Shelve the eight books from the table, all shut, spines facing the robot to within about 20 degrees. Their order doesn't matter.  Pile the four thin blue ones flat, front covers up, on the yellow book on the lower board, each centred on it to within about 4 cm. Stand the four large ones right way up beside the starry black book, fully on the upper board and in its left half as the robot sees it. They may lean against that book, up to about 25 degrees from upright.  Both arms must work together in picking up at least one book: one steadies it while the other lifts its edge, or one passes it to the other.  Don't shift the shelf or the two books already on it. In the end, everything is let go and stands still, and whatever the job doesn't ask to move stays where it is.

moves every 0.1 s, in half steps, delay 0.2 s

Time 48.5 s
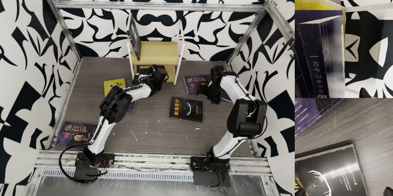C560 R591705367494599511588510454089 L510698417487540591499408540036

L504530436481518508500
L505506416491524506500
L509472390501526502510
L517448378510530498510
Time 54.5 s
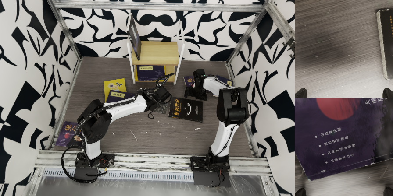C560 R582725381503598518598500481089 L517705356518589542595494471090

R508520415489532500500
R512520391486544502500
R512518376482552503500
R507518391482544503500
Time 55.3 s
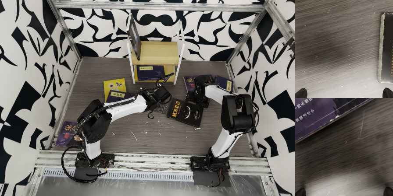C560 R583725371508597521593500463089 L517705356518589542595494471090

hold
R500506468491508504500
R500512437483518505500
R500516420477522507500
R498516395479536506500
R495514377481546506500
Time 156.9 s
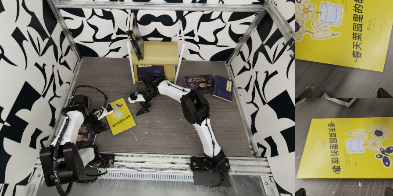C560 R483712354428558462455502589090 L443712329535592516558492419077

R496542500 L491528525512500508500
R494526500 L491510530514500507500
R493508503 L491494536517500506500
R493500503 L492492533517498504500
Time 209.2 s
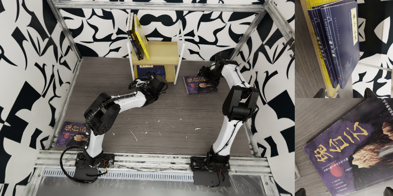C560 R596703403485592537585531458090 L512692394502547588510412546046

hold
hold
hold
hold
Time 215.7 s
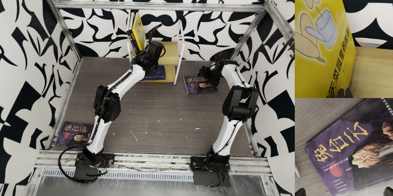C560 R596703403485592537585531458090 L502662425486537592599503514000

L540500397500506494500
L539484352500506494500
L533442337506504489500
R500498504503496497500 L535414343513506484500
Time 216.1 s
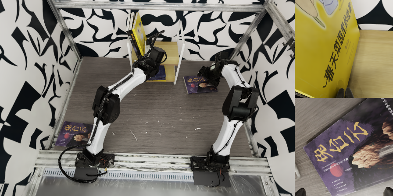C560 R596703403485592537585531458090 L502668417483542589599509514000

R501498508506490493500 L535420348512510482500
R510502539515474483500 L532456398507508486500
R514506572524458473500 L528488447503506490500
R524512628537442459500 L526508485501504493500
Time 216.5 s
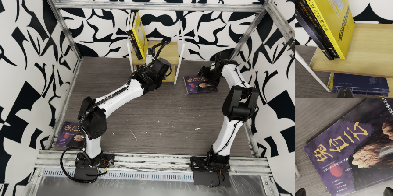C560 R596703403485592537586530460090 L504656392487538592599505511000

R532522675550432447500 L522518495498504494500
R529548661545434445500 L524518497498506494500
R523562631539440447500 L524514497500506494500
R517556599529460460500 L525514498500506494500
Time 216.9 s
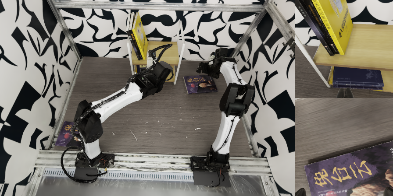C560 R600706423489585551598518492090 L505654388488537592599504511000

R515540591526476474500 L523510499500506496500
R512538566519488484500 L520506502500504496500
R508548540511492489500 L520506501500504496500
R506542519505496491500 L517508500
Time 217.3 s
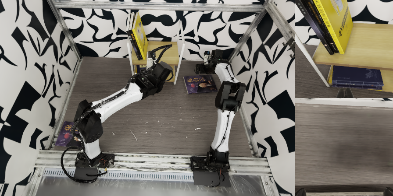C560 R601714433491582556600505508090 L505654388488537592599503512000

R503536514502496495500 L511504500
R505532511 L504500500
R503530512
R503528512
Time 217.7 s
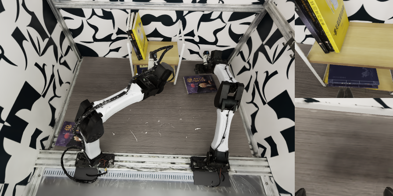C560 R602716435491581558599503510090 L507655388490538592599501510000

R503526512
R503518512
R503504512
R502490510506500498500
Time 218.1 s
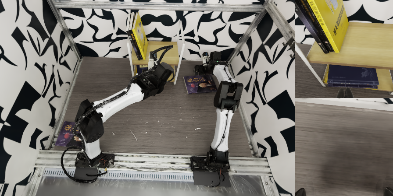C560 R602720435491582557599503511090 L508655388491538592600501510000

R501486508506502498500
R502490504
R500494500
R499494498
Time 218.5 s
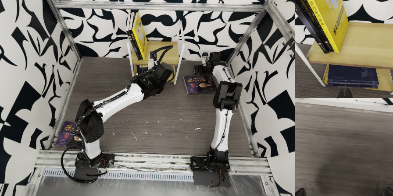C560 R602721437492581558599501511090 L508655388490538592600501510000

R499494498
R498496496
R498496496
R499496498
R499496498
R499496498
R499496498
R499496498
R499496498
R499496498
R499496498
R499496498
R499496498
R499494498
R500494500
R500492500
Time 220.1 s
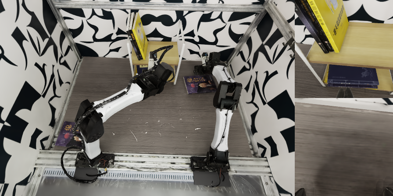C560 R602721436493581558599501511090 L508655388490538592600501510000

R500494500
hold
hold
hold
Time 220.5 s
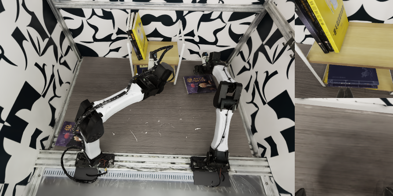C560 R602720437493581559599501511090 L508655388490538592600501510000

hold
R501518502
R504532505
R504536505
R504540505
R503550497
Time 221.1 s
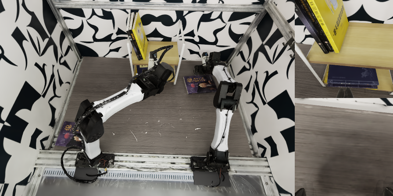C560 R602720436493581559599501511090 L508655388491537592600501510000

R503556490494500500500
R506570472487502501500
R511574459483504500500
R513596436473508502500
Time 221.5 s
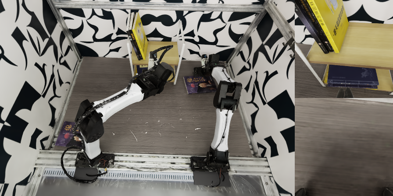C560 R602724435493581558599501511090 L508655388491538592600501510000

R509596436468506502500
R511592422468514502500
R521590407468524502500
R523588381468534502500
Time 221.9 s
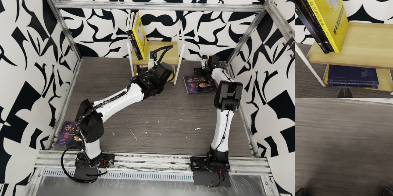C560 R602724434494579560600501510090 L508655388490538592600501510000

R526588368467540503500
R523586391468532502500
R523586391469534504500
R520586386469538504500
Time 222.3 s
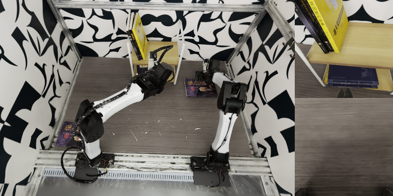C560 R604724424502580560600500497090 L508655388490538592600501510000

R516584364469546504500
R512582355467548505500
R508582354467550505500
R502580357467550505500
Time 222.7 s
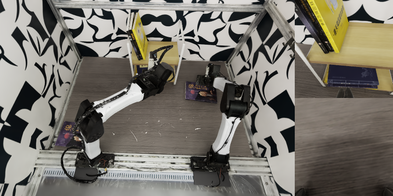C560 R607724411513580559598500478090 L508655388490538592600501510000

R496578357469550504500
R491576355469550504500
R486574355470550506500
R482570356470550506500
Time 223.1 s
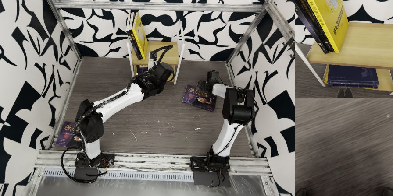C560 R607724398524580555592500460090 L508655388490538592600501510000

R479568358472550505500
R474566357472552505500
R468562364472548505500
R463558368472546505500
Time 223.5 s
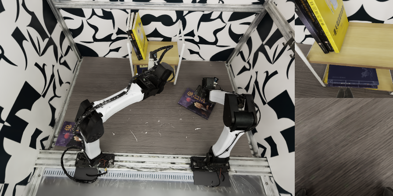C560 R604723385535580549581501441090 L508655388490538592600501510000

R462556386472536505500
R464554400474528504500
R480554420474520504500
R492554432474514504500
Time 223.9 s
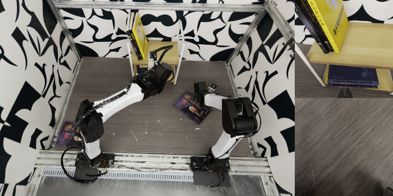C560 R596723374543580542568502427090 L508655388490538592600501510000

R501552444475508502500
R504550451474502500500
R511522469480498498500
R521496487484496493500
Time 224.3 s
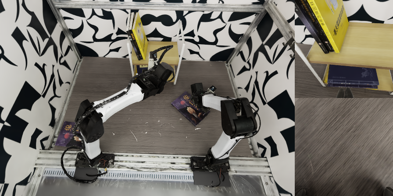C560 R595723372544580541566502424090 L507655388490538592600501510000

R528466504490492496500
R532438526497492497500
R529446529499494498500
R518470518497494497500
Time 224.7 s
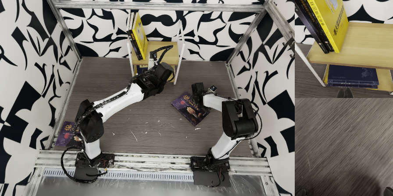C560 R596720371544581540567501426090 L507655388490538592600501510000

R508504499490494496500
R508516493487496495500
R509516494490498496500
R507514495490498496500
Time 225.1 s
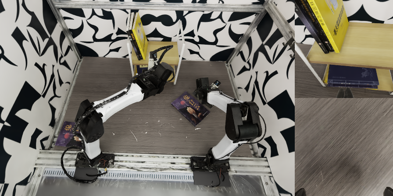C560 R598713375543579544568504427090 L507655388490538592600501510000

R507514497492500497500
R506512500493500499500
R505510502
R505506502
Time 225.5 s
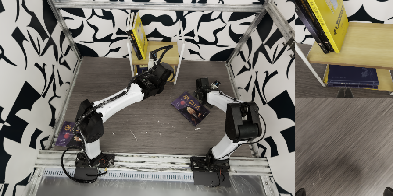C560 R598714374543580542569501428090 L507655388490538592600501510000

hold
hold
hold
hold
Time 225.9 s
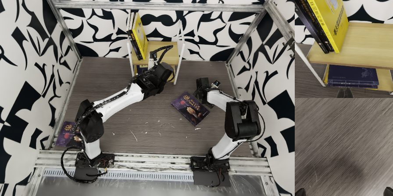C560 R599715374543581540569499428090 L507655388490538592600501510000

R492508486484498509500 L518530482485512510514
R485518469469496519500 L537562463472524520507
R485512467460496529500 L570596439459536527522
R485508467456498535500 L596620422450548531516
R483504468453498539500 L606630411445552529532
R477502466452498541500 L604632406442552528521
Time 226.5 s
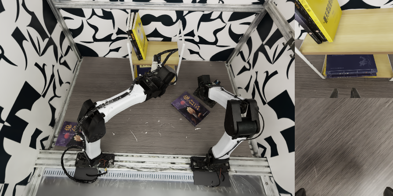C560 R599715374534589530569497428090 L515665382496549587599512498025

R474504459448496543500 L599628404443550523532
R472502453447498545500 L597626400443548519522
R470498452448500547500 L597624394444548516522
R467492451451500548500 L596624392443546513511
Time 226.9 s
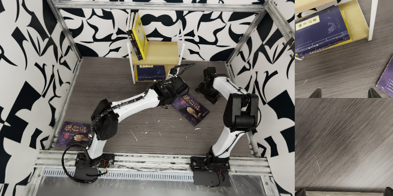C560 R598713375517598512569497428090 L532683369508570571594519471066

R466488453453502549500 L597620387443546508506
R466484453454504551500 L597618387442546506500
R475492471461506546500 L588608404449540501500
R485500484467508541500 L584598420458534498500
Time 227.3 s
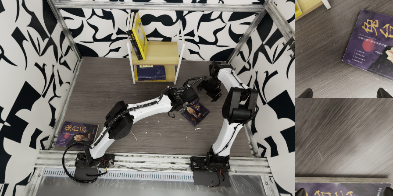C560 R597711375499600498568499427090 L546699357516584552586515450077

R484516483476504531500 L553594435468524500500
R479526476482502520500 L530590442476516503500
R474536463484498515500 L515562457484510504500
R474546459483498511500 L509536470489508500500
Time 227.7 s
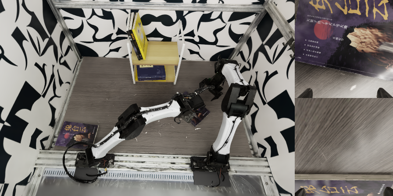C560 R598712378483598489565502424090 L557714347521592534578505437077

R477540464485498510500 L504522479491506499500
R481524475489498509500 L500516485493504499500
R482514483492498507500 L498518484494504500500
R484510481491498506500 L496518484492504501500
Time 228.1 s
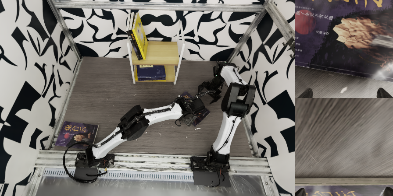C560 R597717375481597485565501424090 L559718345522593531576504436077

R484510481491500506500 L497512486494504502500
R483510479490500506500 L501504491
R485508480491500506500 L500502494
R490506485493500505500 L498502496
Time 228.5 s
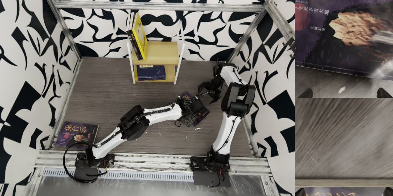C560 R597717375480597484565501424090 L559720343522593529576502435077

R493502488494500502500 L498502496
R496500491
R497498493
R500500494
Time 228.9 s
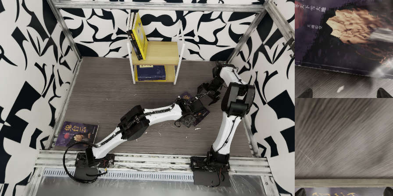C560 R596718373478596482564501424090 L559720343522594528575502434077

hold
hold
hold
hold
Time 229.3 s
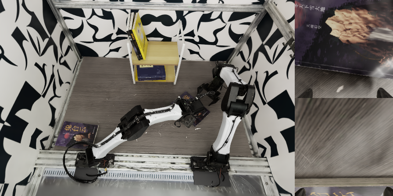C560 R595718372478596481564500424090 L559720343522594528575502434077

hold
R504514498 L504514494
R509530494 L513528488501498497500
R509534496 L513534488
R507530508506500500500 L510536494
R506524515508498499500 L508534503
R506524515508500499500 L504534509
